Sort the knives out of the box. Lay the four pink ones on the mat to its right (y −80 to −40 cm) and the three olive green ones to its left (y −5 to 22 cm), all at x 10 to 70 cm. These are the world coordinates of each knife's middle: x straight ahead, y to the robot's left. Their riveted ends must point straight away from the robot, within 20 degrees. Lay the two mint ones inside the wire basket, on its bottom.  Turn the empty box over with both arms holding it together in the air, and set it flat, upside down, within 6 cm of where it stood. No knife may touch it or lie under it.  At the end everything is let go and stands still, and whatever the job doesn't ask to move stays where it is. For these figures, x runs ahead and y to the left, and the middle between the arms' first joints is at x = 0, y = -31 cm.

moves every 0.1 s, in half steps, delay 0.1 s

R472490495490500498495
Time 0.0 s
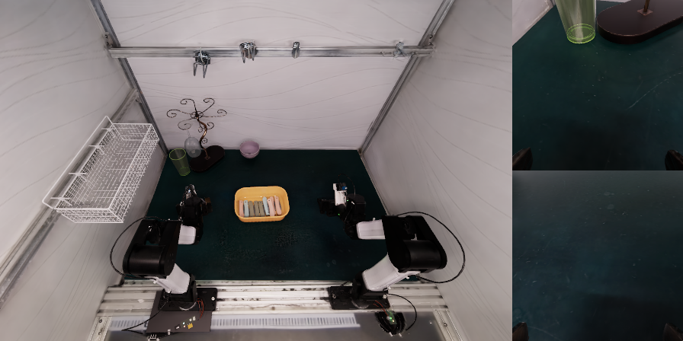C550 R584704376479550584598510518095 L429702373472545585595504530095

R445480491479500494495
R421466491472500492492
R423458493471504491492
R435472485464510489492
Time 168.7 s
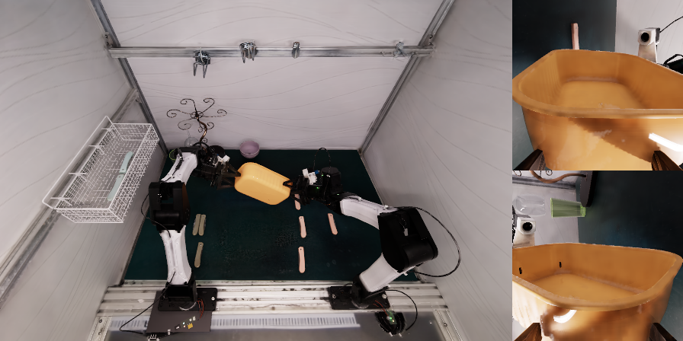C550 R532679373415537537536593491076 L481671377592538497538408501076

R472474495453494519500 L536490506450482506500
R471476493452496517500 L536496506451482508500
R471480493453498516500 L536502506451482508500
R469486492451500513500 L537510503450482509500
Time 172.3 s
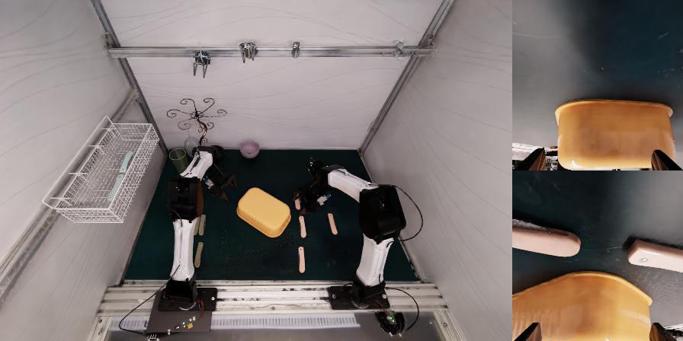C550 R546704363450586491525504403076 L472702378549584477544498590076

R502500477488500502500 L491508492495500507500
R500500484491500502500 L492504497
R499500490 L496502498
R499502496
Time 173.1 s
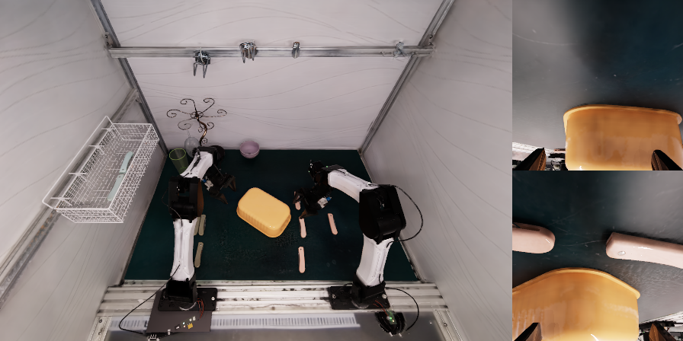C550 R546703360449585486525499403076 L471703377546585475545502589076

hold
hold
hold
hold
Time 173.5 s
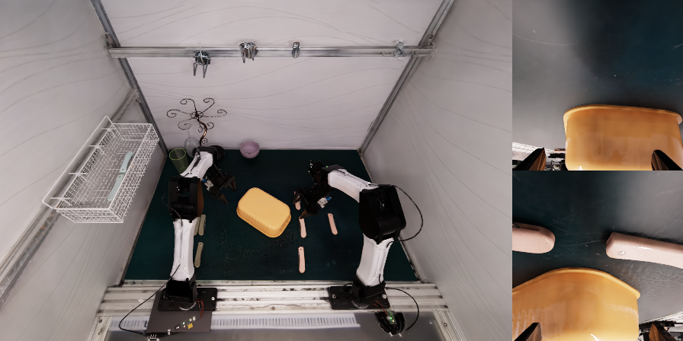C550 R546703360449585486525499403076 L471703377546585475545502589076

hold
hold
hold
hold
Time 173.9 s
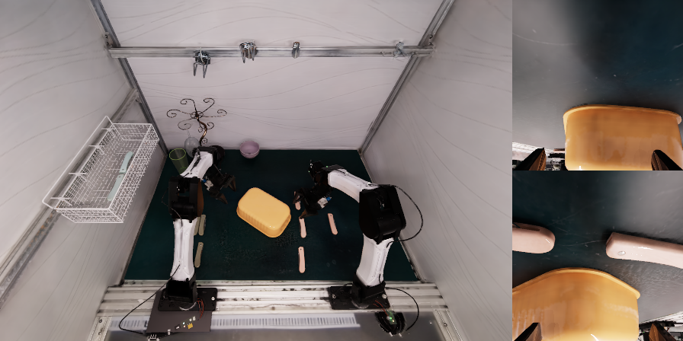C550 R546703360449585486525499403076 L471703377546585475545502589076

hold
hold
hold
hold
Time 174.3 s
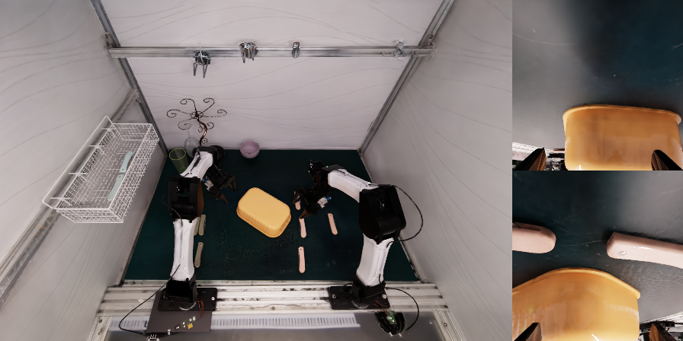C550 R546703360449585486525499403076 L471703377546585475545502590076

done
